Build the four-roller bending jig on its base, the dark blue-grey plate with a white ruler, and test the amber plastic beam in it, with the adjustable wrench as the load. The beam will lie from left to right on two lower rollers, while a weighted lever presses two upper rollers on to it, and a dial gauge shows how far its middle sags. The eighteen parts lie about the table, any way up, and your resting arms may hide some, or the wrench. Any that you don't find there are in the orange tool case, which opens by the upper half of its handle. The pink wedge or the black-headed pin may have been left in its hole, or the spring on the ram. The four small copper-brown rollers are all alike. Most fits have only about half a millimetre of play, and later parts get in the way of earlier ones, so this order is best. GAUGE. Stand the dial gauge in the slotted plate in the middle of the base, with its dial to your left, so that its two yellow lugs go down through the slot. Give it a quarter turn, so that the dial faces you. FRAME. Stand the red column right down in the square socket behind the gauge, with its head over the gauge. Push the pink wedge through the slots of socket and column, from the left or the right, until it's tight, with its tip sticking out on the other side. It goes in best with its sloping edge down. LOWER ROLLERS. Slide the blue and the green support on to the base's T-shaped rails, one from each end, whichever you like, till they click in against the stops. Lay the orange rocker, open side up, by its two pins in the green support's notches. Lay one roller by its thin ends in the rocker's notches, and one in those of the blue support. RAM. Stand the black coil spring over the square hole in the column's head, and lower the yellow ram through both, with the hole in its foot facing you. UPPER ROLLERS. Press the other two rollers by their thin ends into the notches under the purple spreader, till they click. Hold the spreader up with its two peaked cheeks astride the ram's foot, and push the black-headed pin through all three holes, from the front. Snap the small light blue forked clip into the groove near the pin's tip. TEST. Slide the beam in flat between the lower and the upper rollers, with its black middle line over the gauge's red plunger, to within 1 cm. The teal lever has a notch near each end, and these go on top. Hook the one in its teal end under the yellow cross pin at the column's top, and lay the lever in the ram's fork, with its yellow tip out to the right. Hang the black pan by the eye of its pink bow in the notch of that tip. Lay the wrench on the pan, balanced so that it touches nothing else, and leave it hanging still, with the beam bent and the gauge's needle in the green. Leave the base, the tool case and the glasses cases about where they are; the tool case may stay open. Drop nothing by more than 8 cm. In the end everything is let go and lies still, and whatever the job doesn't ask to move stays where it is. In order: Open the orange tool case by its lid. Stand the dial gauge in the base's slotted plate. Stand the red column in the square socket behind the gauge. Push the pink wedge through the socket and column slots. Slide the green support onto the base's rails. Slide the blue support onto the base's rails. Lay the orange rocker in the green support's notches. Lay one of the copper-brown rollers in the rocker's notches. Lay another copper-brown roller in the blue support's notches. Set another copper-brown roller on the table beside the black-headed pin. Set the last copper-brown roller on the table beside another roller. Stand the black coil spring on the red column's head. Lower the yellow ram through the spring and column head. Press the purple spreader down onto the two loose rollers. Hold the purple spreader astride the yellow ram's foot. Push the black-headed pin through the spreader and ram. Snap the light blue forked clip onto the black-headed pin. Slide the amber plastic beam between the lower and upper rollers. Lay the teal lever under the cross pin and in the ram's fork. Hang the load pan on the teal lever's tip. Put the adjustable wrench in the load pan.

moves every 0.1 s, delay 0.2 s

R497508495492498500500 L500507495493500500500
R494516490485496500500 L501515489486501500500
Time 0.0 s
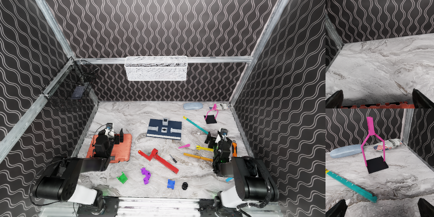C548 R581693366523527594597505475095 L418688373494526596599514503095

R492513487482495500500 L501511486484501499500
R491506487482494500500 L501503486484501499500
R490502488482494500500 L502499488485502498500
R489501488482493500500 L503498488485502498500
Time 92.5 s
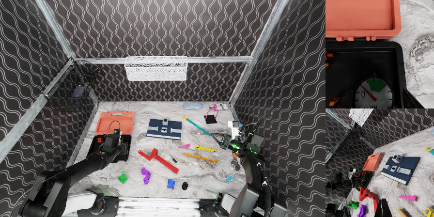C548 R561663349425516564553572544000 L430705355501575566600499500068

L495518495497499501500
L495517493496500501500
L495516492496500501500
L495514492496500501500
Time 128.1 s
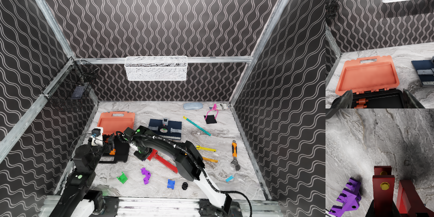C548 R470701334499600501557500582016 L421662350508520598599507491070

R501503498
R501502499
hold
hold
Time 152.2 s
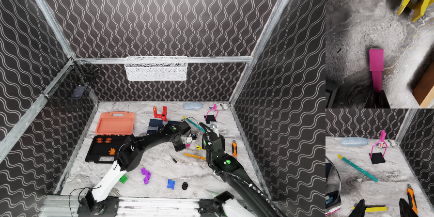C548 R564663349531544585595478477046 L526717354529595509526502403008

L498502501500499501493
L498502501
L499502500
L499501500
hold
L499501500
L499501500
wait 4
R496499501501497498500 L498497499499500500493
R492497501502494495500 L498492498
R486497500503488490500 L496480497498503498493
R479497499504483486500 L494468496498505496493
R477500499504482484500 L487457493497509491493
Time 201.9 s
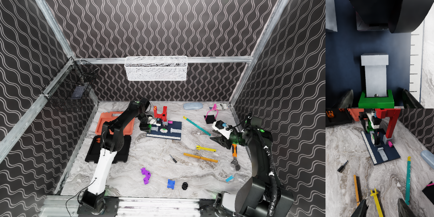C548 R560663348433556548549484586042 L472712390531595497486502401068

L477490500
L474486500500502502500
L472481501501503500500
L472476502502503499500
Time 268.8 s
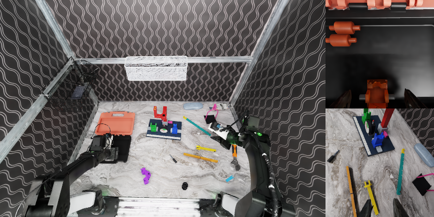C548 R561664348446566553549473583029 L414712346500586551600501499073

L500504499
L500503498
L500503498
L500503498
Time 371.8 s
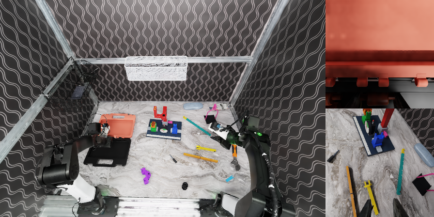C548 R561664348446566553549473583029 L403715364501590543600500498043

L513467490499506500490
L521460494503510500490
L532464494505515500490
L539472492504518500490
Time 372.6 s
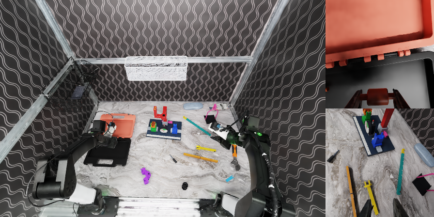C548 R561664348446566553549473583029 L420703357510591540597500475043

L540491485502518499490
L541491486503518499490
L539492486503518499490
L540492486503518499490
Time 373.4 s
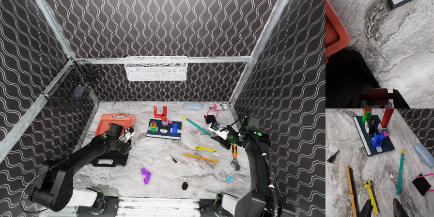C548 R561664348446566553549473583029 L445703348523591534582500443043

L542495490505518497490
L543497491504518497490
L544499492504518497490
L544500493504518497490
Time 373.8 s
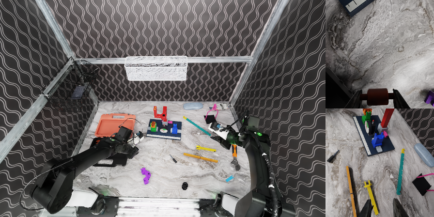C548 R561664348446566553549473583029 L457703342529591529571500429043

L546498495505519496490
L548495497506519495490
L546494498506518495490
L546496498505517495490
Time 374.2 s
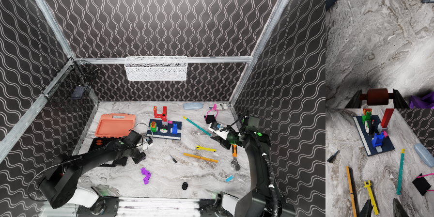C548 R561664348446566553549473583029 L469707336533592522556499417043

L545497498505516495490
L535496501504512495490
L531497502504511495490
L528497503505510495490
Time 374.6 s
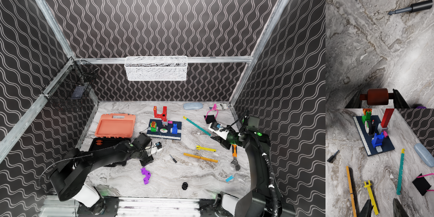C548 R561664348446566553549473583029 L480710332537592516542499409043

L525496504505508495490
L521500504504506495490
L516501506504504495490
L514502507504504495490
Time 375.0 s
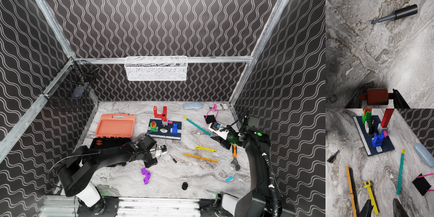C548 R561664348446566553549473583029 L485713331538591514536499407043

L512500506504504495490
L510501504503503495490
L508502503502503496490
L505506501501503497490
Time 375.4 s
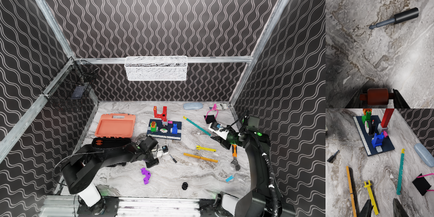C548 R561664348446566553549473583029 L487714333540590516536500407043

L504506499501503498490
L503505499501502498490
L503503499501502498490
L503501500501502498490
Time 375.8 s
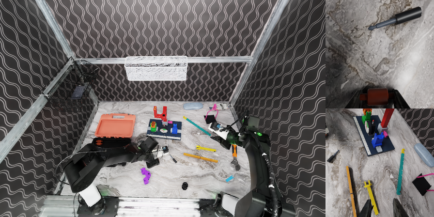C548 R561664348446566553549473583029 L487716332540591515535500406043

L503500500501502498490
L503500500501502498490
L503500500501502498490
L503500500
L503500499
L502500499
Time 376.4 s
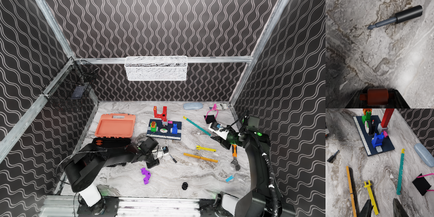C548 R561664348446566553549473583029 L487716332540590515535500406043

L502500499
hold
hold
hold
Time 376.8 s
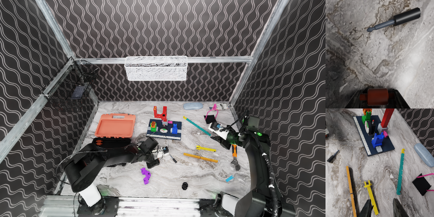C548 R561664348446566553549473583029 L488716332542590515534500406043

hold
L500500499500500500532
L500500499500500500532
L499500500500500500528
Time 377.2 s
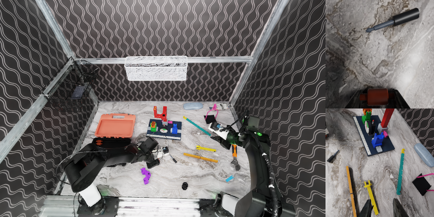C548 R561664348446566553549473583029 L488716332542590515533500406045

L498500501
L498500501
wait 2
R494504500499498498500 L497498499499500501500
R488509500499497497500 L495496498
R477517498497493495509 L493492497498500502500
R469524496496491495509 L491487495498500502500
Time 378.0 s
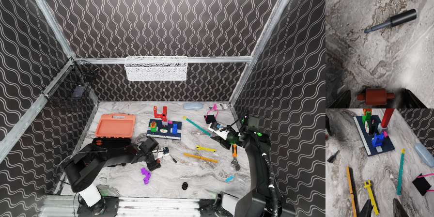C548 R558665348446567551546473585031 L488716332542589515533500405074

R472522496496492495506 L490484495498499502500
R473523497496493494511 L488479498498498501500
R472523497496492494510 L487474501499497500500
R467526497495491494506 L486472503500496500500
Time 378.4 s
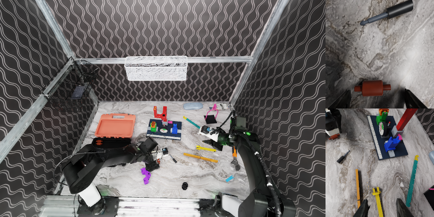C548 R549670346443570542535474590042 L485715330539591512533499405074

R466528496494491494510 L479471506499493500500
R466528496495491494510 L473472508499491501500
R466528496495491494506 L466473511498488501500
R479520499497495495500 L476479507499491501500
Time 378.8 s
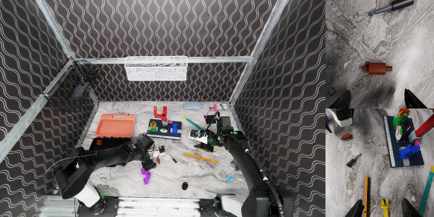C548 R534678343441575528518479596057 L477709331537592513540497408074

R479520499497495495510 L473481507498490501492
R475521498497493495510 L468483508498489501492
R466525495496490495506 L459481512498485502495
R475521497496493496500 L469483510499489501500
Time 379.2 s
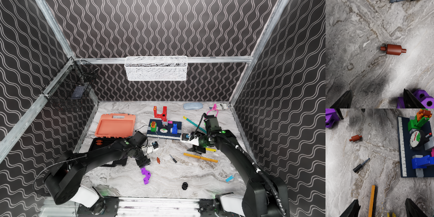C548 R525684342441579519508482598067 L468706334533593515550496414066

R477519498497494496508 L470485507498490501495
R474518499498493495507 L466486508498489502495
R466521496497490495500 L459483512498486502500
R474515500498493496500 L470483510500490501500
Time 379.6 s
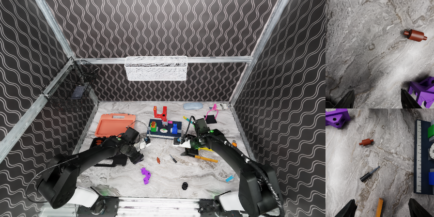C548 R516691338443582508496488599074 L456704337529595515561494421062

R476512502499494496500 L471483510500490501495
R474512502499493496500 L468483512501489502495
R467516499498490496500 L460481516501487502500
R475514499498493496500 L469482514502490502500
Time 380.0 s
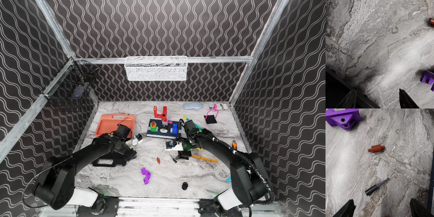C548 R509696337445584500487492599074 L447703339525596515570493429057

R479513499498494497500 L469483513501490503495
R480511500499494497500 L465485513500489503495
R475513499499492497500 L457485516500486504500
R481511498499494497500 L465488513500489504500
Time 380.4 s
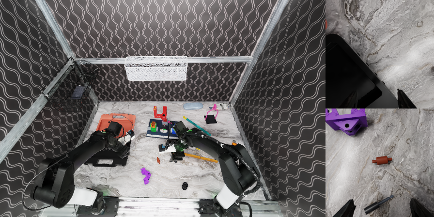C548 R500701335448585491477496597074 L435700344521596518580493440052

R485510499499495497500 L467491511499490504500
R487508500500496497500 L464494511498489504500
R484509501500495497500 L456493514497486504500
R488509499499495497500 L464493512498488504500
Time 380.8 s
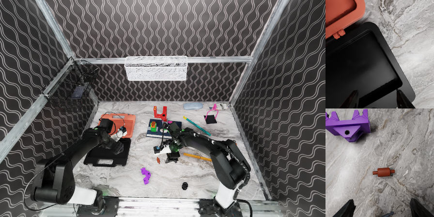C548 R495703335450586488473498596074 L426699347517597518586494450052

R491508499499496497500 L465493511498489504500
R495506499499497497500 L463494511498488504500
R495505498499497497500 L456495513497486505500
R496505498500497498500 L464495511498488504500
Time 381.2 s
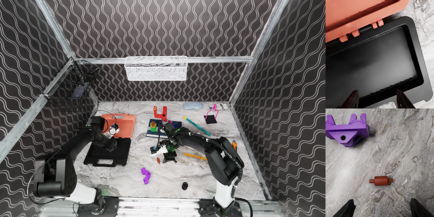C548 R491705335451586485469499595074 L415699350513598518592495462052

R498505498500498498500 L465496510498488504500
R500504499 L462497510497487504500
R500504499 L460497511497486504500
R500504499 L459498512498486505500
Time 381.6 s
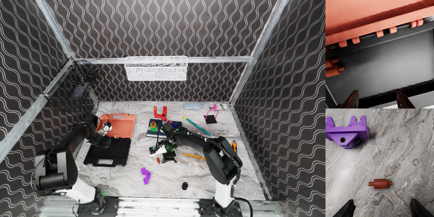C548 R490705335451586485468499595074 L404700354508598516596496474052

R500504499 L464498510498487504500
R500504499 L472497508498490503500
R500503499 L476499508499491503500
L480500507499492503500
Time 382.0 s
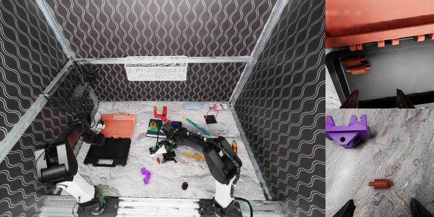C548 R490706335452586484467499595074 L393701357504599515599499486052

L481500507500493503500
L484502508501494503500
L487502507501495503500
L490503507501496502500
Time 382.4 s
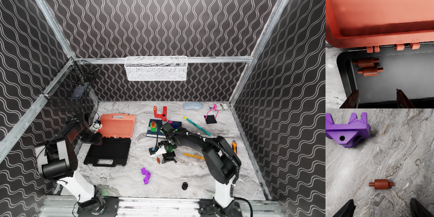C548 R490706335453587484467499594074 L389704358502599514600499490052

L492504506501496502500
L492503505501497502500
L494503502500497502500
L495505499499497501500
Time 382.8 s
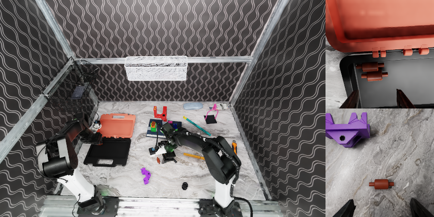C548 R490706335453587484467499594074 L389705360502599515600500491052

L496505498498497501500
L496505497498497501500
L496503498498497501500
L496501498499497501500
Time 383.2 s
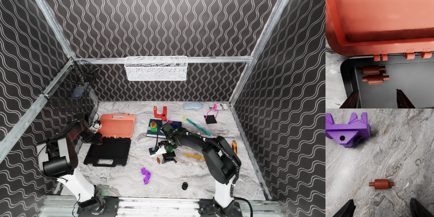C548 R490706335453587484467499594074 L388706360502599515600500491052

L496501498499497501500
L496501498499497501500
L496501498
L497501498
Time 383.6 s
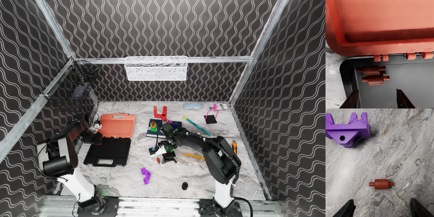C548 R490706335453587484467499594074 L388706360501599515600500492052

L498500499
hold
hold
hold
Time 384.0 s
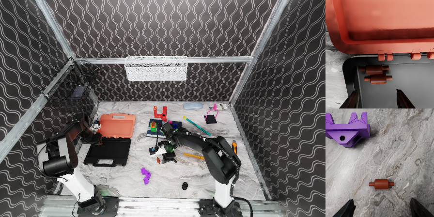C548 R490707334453587484467499594074 L387707360500599514600501494052

R499502500
R498504500
R497507500
R497509501
R497509501
R497509501
R497510500
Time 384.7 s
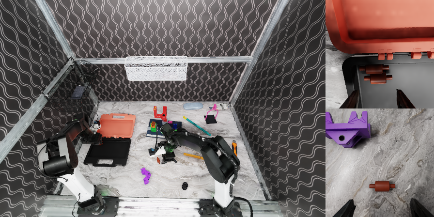C548 R489708334453587484466500594074 L387707359500599514600501494052

R498510499
R499512499
R499513498
R499513498
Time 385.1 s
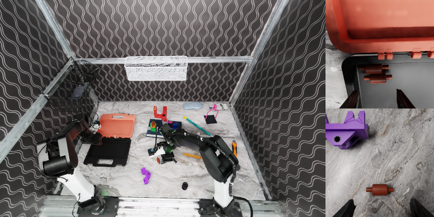C548 R488710335453587484466499594074 L387707359500599513600501494052

R499513498
R499513498
R500512498
R500513498
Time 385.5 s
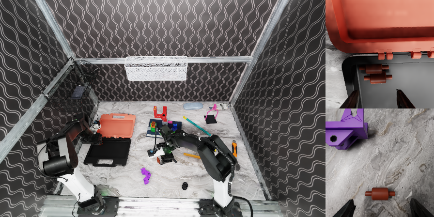C548 R487712334453587484466499594074 L387707360500599514600501494052

R500513498
R500512498
R500513497
R500513497499501499500
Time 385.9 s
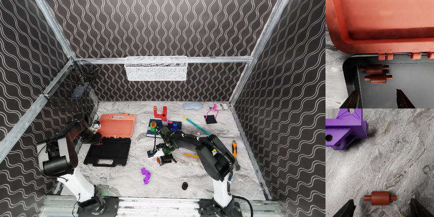C548 R487715334453587483466499594074 L387706360500599514600501494052

R501511498
R502508499
R502506499
R502504499
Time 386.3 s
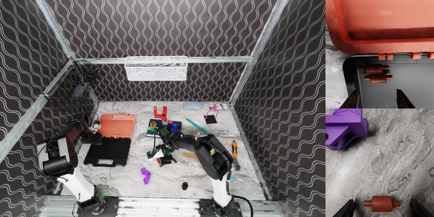C548 R486716333453587483465500594074 L387706360500599514600501494052

R502504499
R502504499
R502504499
R502503500
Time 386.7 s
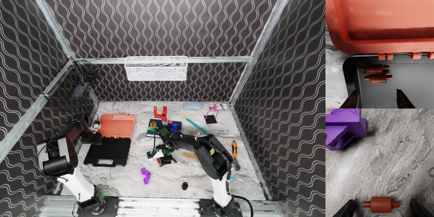C548 R486717333453587483466500594074 L387706360500599514600501494052

R501502500
hold
hold
R501501500500500500460
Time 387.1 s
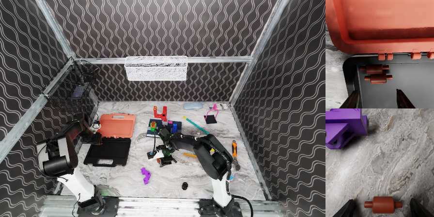C548 R487717333453587483466500594074 L387706360500599514600501494052

R501501500500500500460
R501501500500500500460
R501500500500500499460
R501500500500500499460
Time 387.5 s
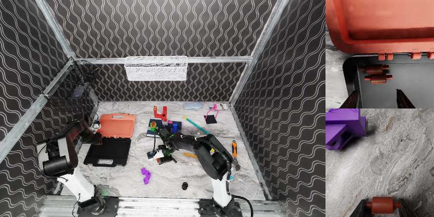C548 R486717333453587483467500594043 L387706360500599514600501494052

R501500500500500499460
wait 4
R502496499
R503492497498500499490
R505481499
R507471501497501500490
R508456511498503504490
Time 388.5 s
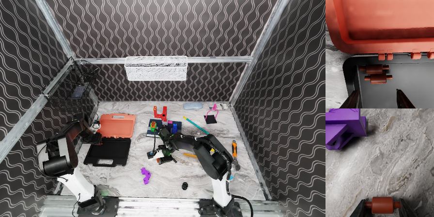C548 R488717332455587481467503594043 L387706360500599514600501494052

R508442521500505509490
R511433535501508515490
R513429542501509519490
R515435546500510521490
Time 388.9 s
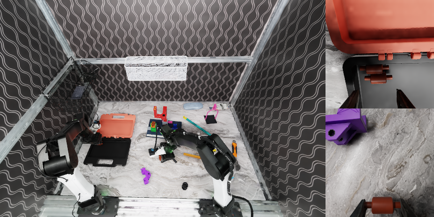C548 R492708338453587483473504596043 L387706360500599514600501494052

R516440547500511522490
R514450542500509521490
R511457538500508520490
R508464535500507519490
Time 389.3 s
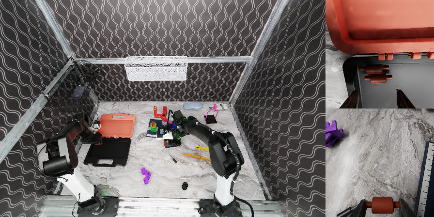C548 R500694355438579493489500599043 L387706360500599514600501494052

R503475523500504515490
R504481525500504515490
R507483531500506515490
R510482540501508517490
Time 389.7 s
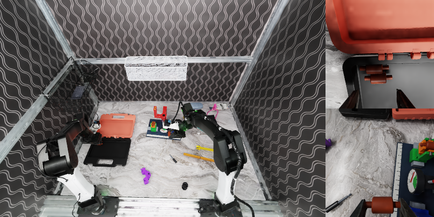C548 R505689364430572499497499600043 L387706360500599514600501494052

R514485545502509517490
R513487543503509517490
R507488534504506515490
R504490528504504513490
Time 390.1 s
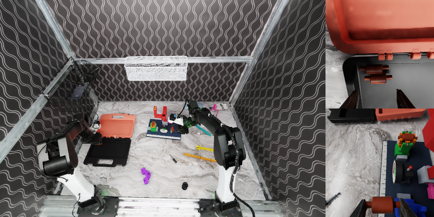C548 R511690376424565505508502600043 L387706360500599514600501494052

R502490525504503512490
R501490522505502511490
R499492517505501509490
R500493514505501508490
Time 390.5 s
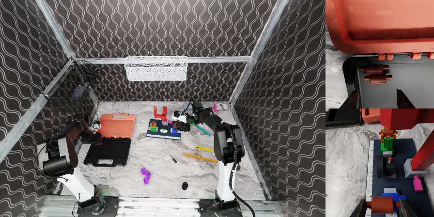C548 R514693382421560509514503599043 L387706360500599514600501494052

R499494511504500507490
R499493508503500507490
R499496505502499506490
R499497504502499506490
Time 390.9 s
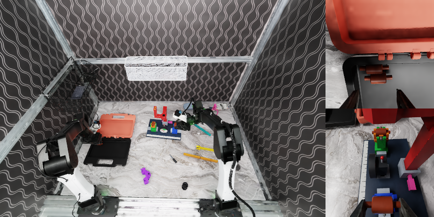C548 R514694384420559512515501599044 L387706360500599514600501494052

R498498503502499506490
R498499502502499506490
R498499501501499506490
R498496502501499506490
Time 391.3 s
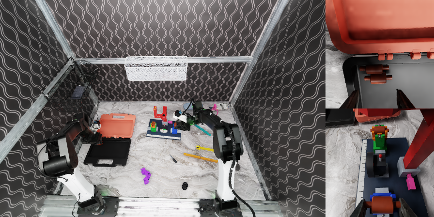C548 R515696384420559512516501599044 L387706360500599514600501494052

R498495502501499506490
R499495502501499505490
R499495502501499505490
R499494501501499505490
